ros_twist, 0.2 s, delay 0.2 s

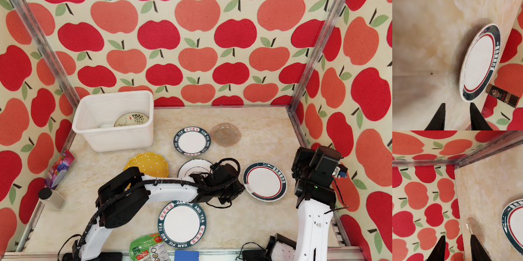R 288 -413 220, 86 -22 -46, -45 11 -89, 32. L 237 -219 49, 28 -68 -68, 28 -62 73, 32. Camera -140 -54 858, 64 0 -76, -1 -100 -1

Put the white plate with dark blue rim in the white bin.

right_twist: {linear: {x: 0.000, y: 0.000, z: 0.000}, angular: {x: 0.00, y: 0.00, z: 0.00}}
right_gripper: {position: 0.033}
left_twist: {linear: {x: 0.002, y: -0.002, z: 0.000}, angular: {x: 0.00, y: 0.00, z: 0.00}}
left_gripper: {position: 0.033}
